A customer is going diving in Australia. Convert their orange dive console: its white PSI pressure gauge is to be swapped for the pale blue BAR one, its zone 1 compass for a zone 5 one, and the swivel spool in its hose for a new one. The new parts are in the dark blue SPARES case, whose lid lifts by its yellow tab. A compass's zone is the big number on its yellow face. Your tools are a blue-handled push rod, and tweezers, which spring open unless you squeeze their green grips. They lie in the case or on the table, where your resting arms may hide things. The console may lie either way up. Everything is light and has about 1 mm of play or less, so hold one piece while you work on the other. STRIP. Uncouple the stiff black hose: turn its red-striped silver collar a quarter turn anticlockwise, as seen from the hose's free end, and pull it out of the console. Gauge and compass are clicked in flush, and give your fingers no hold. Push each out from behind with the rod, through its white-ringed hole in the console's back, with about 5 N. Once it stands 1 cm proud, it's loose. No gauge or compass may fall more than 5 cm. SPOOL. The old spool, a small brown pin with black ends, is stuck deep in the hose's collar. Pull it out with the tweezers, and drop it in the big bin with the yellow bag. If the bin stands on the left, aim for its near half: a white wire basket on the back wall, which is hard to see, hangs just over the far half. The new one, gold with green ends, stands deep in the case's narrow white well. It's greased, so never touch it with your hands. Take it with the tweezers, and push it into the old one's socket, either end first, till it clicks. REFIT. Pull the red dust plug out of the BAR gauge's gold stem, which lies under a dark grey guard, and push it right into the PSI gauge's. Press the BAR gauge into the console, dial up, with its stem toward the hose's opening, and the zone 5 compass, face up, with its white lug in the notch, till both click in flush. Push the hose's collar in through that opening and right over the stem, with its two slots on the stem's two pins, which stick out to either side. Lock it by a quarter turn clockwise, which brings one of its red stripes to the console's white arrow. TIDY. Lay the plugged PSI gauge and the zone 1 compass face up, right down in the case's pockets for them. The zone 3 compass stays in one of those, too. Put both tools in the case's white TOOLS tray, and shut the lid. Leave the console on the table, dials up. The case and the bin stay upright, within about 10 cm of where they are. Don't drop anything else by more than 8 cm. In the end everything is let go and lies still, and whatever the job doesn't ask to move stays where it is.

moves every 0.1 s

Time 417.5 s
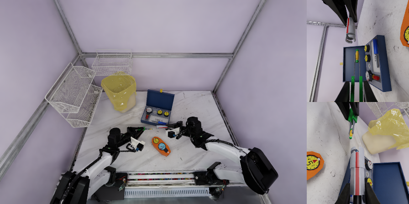C551 R528687352418538542501426568020 L492686347579521558490597479015

L502491504503499497500
L501491504503499496500
L501491503503500496500
L502492502502501497500
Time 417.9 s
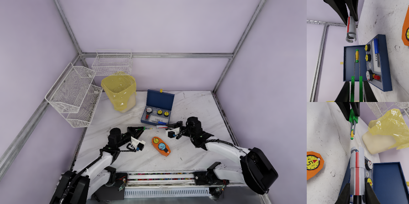C551 R528687352418538542501426568020 L492686348579520559490597480015

L502492501502501497500
L502493501502501497500
L502494500502501498500
L501496500
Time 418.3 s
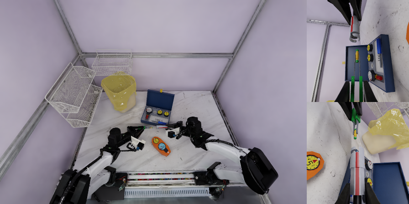C551 R528687352418538542501426568020 L492684348579517559492598481015

L501498499
L501499498
L501500498
hold
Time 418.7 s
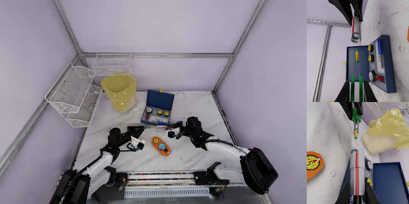C551 R528687352418538542501426568020 L492684348579517559493598482015

hold
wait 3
L504500501
L507501501500500499500
L508501503
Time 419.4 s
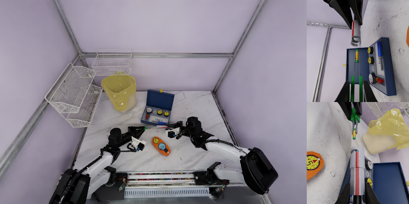C551 R528687352418538542501426568020 L494684347581517557493598481015

L507500505
L506498507501496499500
L506497508501496498500
L503496508501495498500
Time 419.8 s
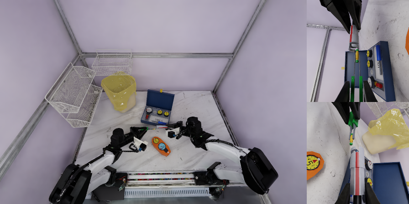C551 R528687352418538542501426568020 L497685347581517556493598480015

L500496509502495499500
L498494508502496499500
L498495507502496499500
L498496506502497499500
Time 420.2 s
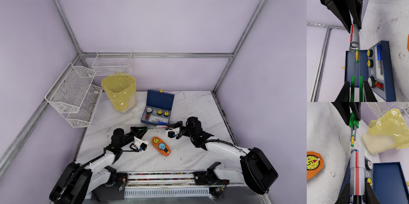C551 R528687352418538542501426568020 L497685347581516557494598481015

L498496506502497499500
L498497505
L499498504
L499498502
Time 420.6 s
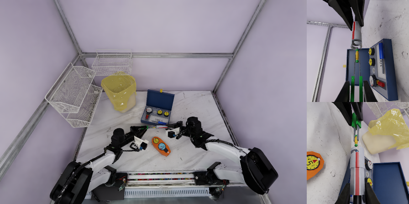C551 R528687352418538542501426568020 L496684349579515559494598482015

hold
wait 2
L502499500
L503498500
L505498501
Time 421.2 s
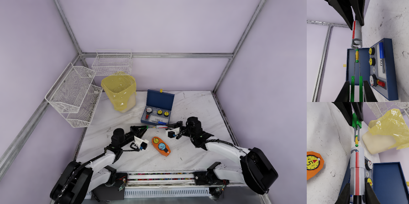C551 R528687352418538542501426568020 L497684349579515559495598482015

L508499501
L509499502
L509498503
L505496503
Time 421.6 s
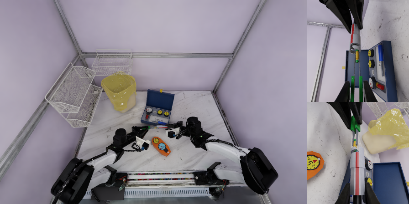C551 R528687352418538542501426568020 L499685348580516558494598481015

L503496502
L501496502
L501496502
L501496502
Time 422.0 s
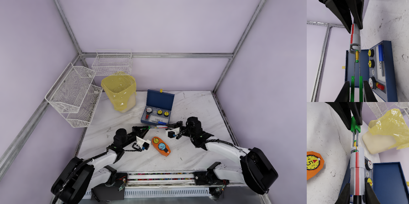C551 R528687352418538542501426568020 L499685349579516559494598481015

L501496502
L501497501
L501498501
hold
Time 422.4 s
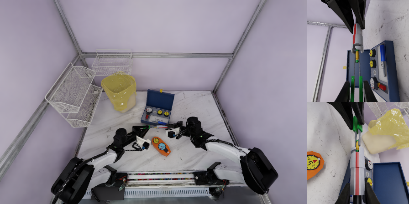C551 R528687352418538542501426568020 L500684349579515559495598482015

hold
hold
hold
L502501499
L503501499
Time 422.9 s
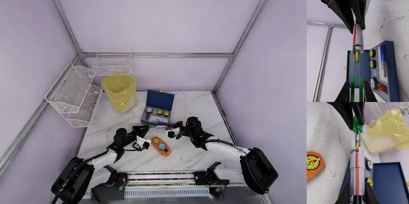C551 R528687352418538542501426568020 L500684349579515559494598482015

L505501499
L506500501
L504499501
L501498502
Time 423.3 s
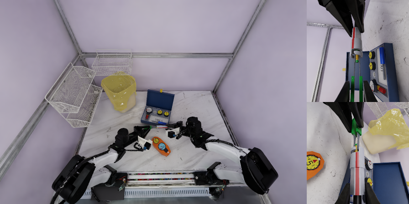C551 R528687352418538542501426568020 L502684349580516559494598482015

hold
hold
L502499501
L504499501
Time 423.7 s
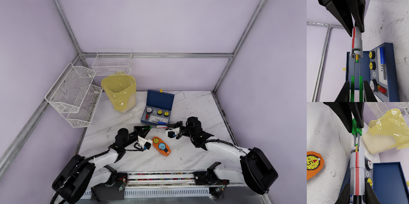C551 R528687352418538542501426568020 L502684349579516559494598482015

L504499501
L502499501
L500498501
hold
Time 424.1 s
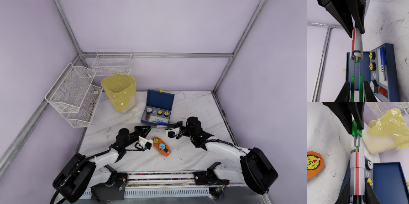C551 R528687352418538542501426568020 L503684349579516559494598482015

hold
hold
L503499500
L506500501
L508500501
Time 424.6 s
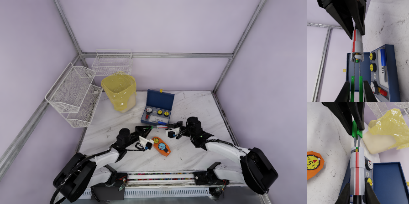C551 R528687352418538542501426568020 L504684349579515559494598482015

L508501501
L508501500
L508501500
L505501500
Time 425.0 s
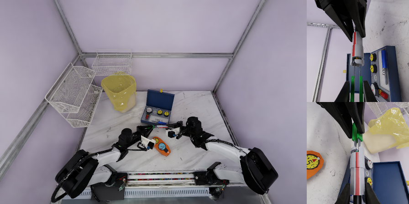C551 R529687352418538543501426568020 L506684350579515560494598482015

L503501499
R499499498 L503500498
R498499498 L502501498
R498499498 L502501498
R499499498 L502500498
R499499498 L502500498
R499499498 L502500498
R499499498 L502500498
R499499498 L502500498
R499499498 L502500498
R499499498 L502500498
R499499498 L502500498
R499499498 L500500498
R499499498 L498500498
R499499498 L498500498
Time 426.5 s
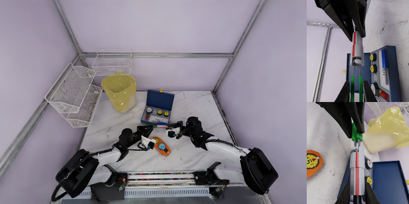C551 R529687352418538543501426568020 L507684350578515560494598483015

L498500498
L498500498499501500514
L498500498
L497501500499500500496
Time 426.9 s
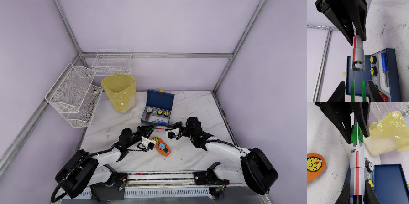C551 R528687350417538540500427568020 L507684348581515557494598483026

R504500506 L496502502499498501489
R504501506501503500490 L496503503499497501494
R504501506501503500490 L496501503
R503501505 L496501504
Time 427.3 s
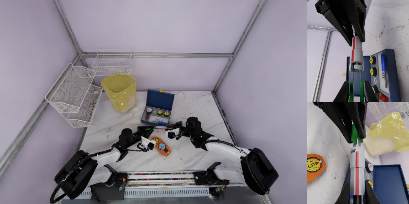C551 R527686350416537540500426568020 L507684348581515557494598482018

R503502504 L496502504
R503503503 L497502503
R502503503 L498502502
R502503502 L499502501
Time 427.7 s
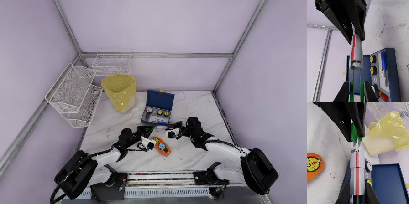C551 R528686351417537542501426567020 L507684349580515558494598482018

R501503501 L499502501
R501503501
R500502500
R500502500
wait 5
L495500499
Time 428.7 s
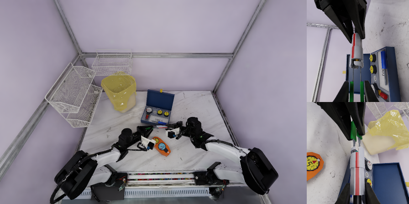C551 R528686351417537542501426567020 L506684349579516559494598482018

L489500499
L485500498
L484500495
L483501493500503500500
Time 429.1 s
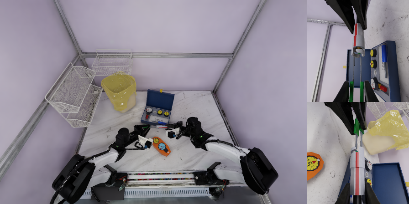C551 R528686351417537542501426567020 L501683351577515562496598482018

L483501492500504501500
L486503490500505501500
L493505489500506501500
L496506489499506501500
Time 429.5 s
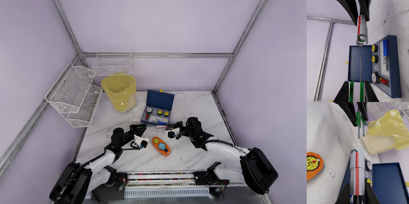C551 R528686351417537542501426567020 L495682350577514562497598482018

L496506490499505502500
L494504492500504501500
L494504492500504501500
L494506492500504502500
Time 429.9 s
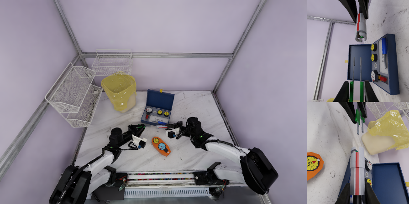C551 R528686351417537542501426567020 L493682350577514562497598482018

L494505491500504502500
L497504491500505501500
L500505492499505501500
L502507492499505501500
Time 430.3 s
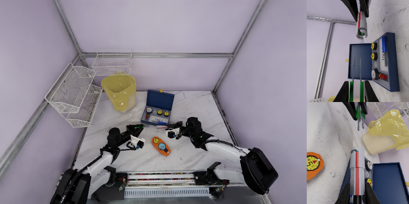C551 R528687351417537542501426567020 L491682350578514561497598482018

L503506493499504501500
L503506493500503501500
L502506494500503501500
L502504495
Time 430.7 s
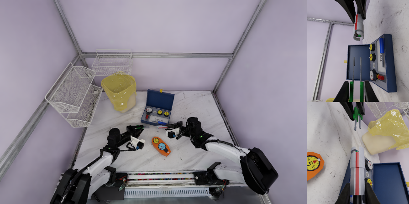C551 R528687351417537542501426567020 L491683349579515560496598481018

L502501497
hold
hold
hold
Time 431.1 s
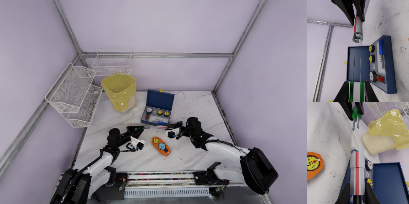C551 R528687351417537542501426567020 L492683348580515559495598482018

hold
R515498500 L504502505495500501500
R530496501 L509504510490501501500
R542494500 L513505515485501502500
R530495494500497501490 L511500514488501501500
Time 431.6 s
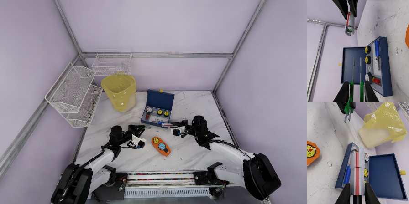C551 R538685355420536547505425566020 L494685350580521556493596474018

R527498489499494501490 L510501514486500501500
R529501488498494500490 L510505514484500501500
R537500489498494501490 L513507517481500502500
R527499489499494501490 L510505513485500501500
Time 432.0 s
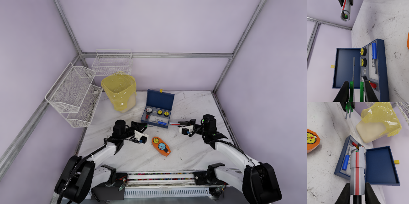C551 R551684356420536549507426567020 L497686355581529551491592462018

R510500487499492501490 L512506515481500502500
R497499487499492501490 L515509517477501502500
R495497489500494501490 L520509522473502502500
R496496493500496501490 L522511521471502502500
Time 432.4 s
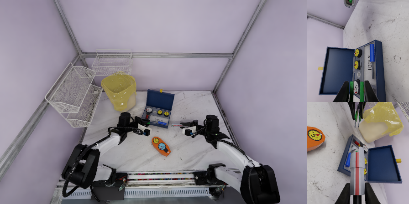C551 R553685354419537545504427568020 L502688362580540544489583446018

R497495494501496501490 L522513518469503503500
R497496495500496501490 L522514515468503503500
R497496496500497501490 L521514514467503503500
R498495498 L521515511466503503500
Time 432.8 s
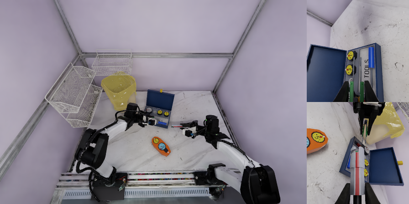C551 R552685352418537543503427568020 L509691372580552531485566427018

R499495500 L521516510466504503500
R499495501 L521515508466504503500
R500497501 L521515507465504503500
L521514506464504503500
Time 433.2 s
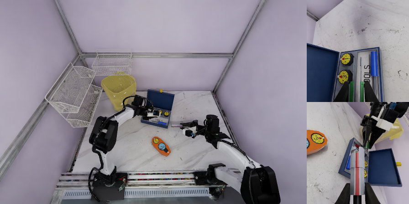C551 R552684352417536543503427568020 L516695381579560514482544412018

L521513504464505503500
L520513502463505504500
L517515498465504503500
L514516493467504503500
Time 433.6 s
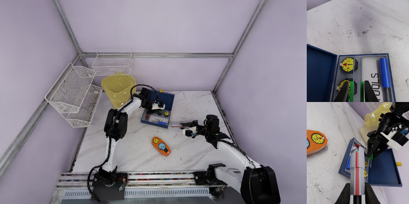C551 R552684352417536543503427568020 L523699390578563496478521405018

L508514486472503503500
L504513482479502501500
L501511480484502500500
L502510482488501499500
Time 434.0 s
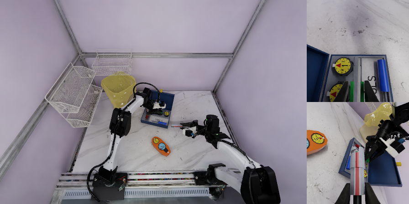C551 R552684352417536543503427568020 L524703389577563487477508403018

L502512485490501499500
L502514486491501499500
L503513489493501498500
L504512491493501498500
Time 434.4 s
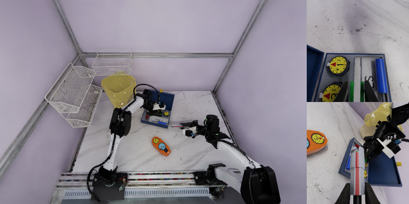C551 R552684352417536543503427568020 L524706388577563486477506403018

L503511491493501498500
L503509491493501498500
L503507490493501498500
L502506490493501499500
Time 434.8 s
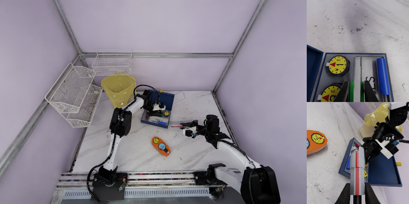C551 R552684352417536543503427568020 L524707388577562486477506403018

L502505490493501499500
L502505490493501499500
L502505490493501499500
L501505490493501499500
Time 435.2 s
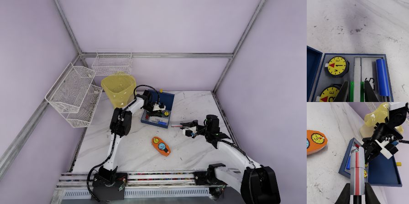C551 R552684352417536543503427568020 L525707388578561484477505403018

L501504491494501500500
L500502493496501500500
L500500496
hold
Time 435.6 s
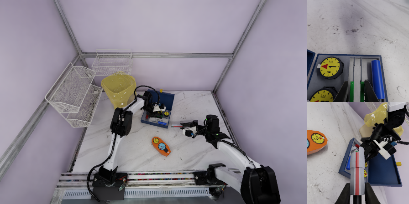C551 R552684352417536543503427568020 L525708386578560481476500403018

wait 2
L500499502
L500499502
L500499502
L500499502
L500499502
hold
L500499502
L500503501
L501508501500500500500
L501511501499500499500
L501513500
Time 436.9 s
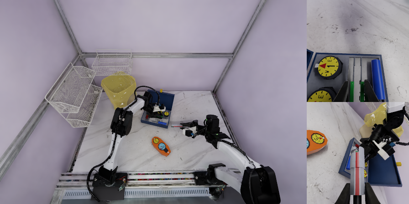C551 R552684352417536543503427568020 L525710386578560480476499403018

L501511500
L502510499499501499500
L501511499
L501512498498501499500
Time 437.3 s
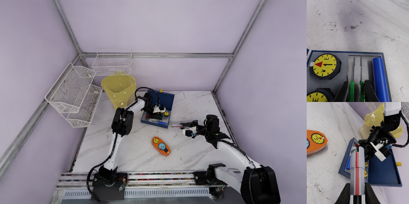C551 R552684352417536543503427568020 L525714385578559479476497403018

L501507499
L501502500
hold
hold
L501499500501501498509
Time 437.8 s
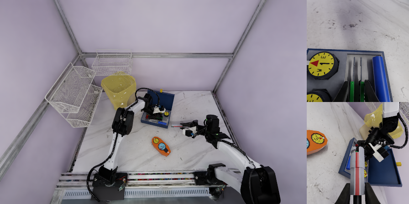C551 R552684352417536543503427568020 L525715385578559478475496403020

L501499500501500498509
L501500500501500499505
hold
hold
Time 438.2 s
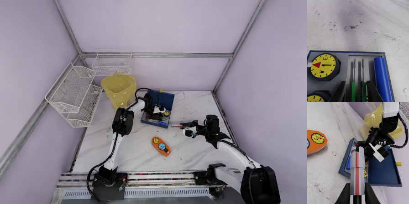C551 R552684352417536543503427568020 L526715386579558479475498403026

hold
hold
hold
L500481500501500498500
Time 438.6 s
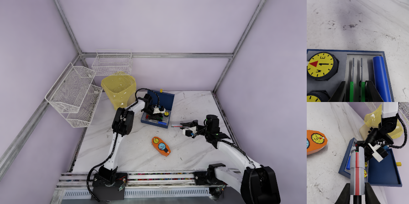C551 R552684352417536543503427568020 L525715385578558478475497403026

L500464501503499496500
L501446501504499495500
L501430501506499493500
L499427493507502494500
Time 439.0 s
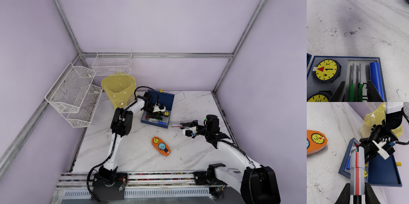C551 R552684352417536543503427568020 L526707385580556479475500403026

L496433485508504496500
L491456472507507502500
L488477461506510506500
L485494457505511509500
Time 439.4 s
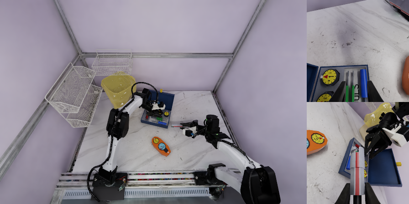C551 R552684352417536543503427568020 L524695378580556477469505405026

L485505455506513512500
L484509456508514514500
L484507459509513514500
L484507459509513514500
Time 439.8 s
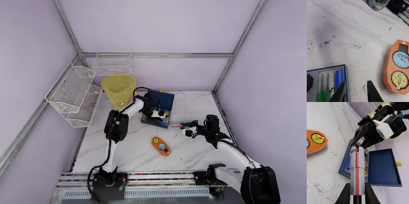C551 R552684352417536543503427568020 L521699364570564469456504410026

L484509460510514514500
L485510464509513514500
L487513464509513515500
L488514466509513515500
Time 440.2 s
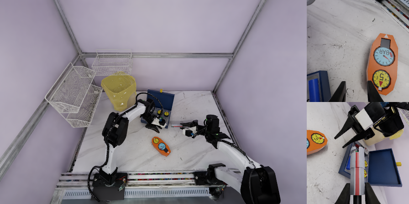C551 R552684352417536543503427568020 L520703351559572463444503417026

L488513469508512514500
L490508482508509511500
L490506487508507509540
L490505489507506508540
